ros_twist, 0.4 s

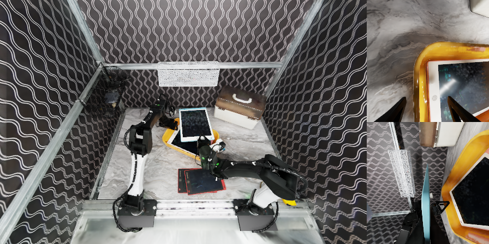R 330 -43 204, 99 5 -11, -11 -2 -99, 5. L 494 145 65, 12 -37 -92, -47 -84 27, 80. Camera -133 59 897, 63 0 -77, 0 -100 -1

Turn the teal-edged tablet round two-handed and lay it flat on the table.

right_twist: {linear: {x: 0.000, y: 0.000, z: 0.000}, angular: {x: 0.00, y: 0.00, z: 0.00}}
right_gripper: {position: 0.000}
left_twist: {linear: {x: -0.079, y: 0.101, z: 0.128}, angular: {x: -0.47, y: -0.22, z: 0.63}}
left_gripper: {position: 0.080}
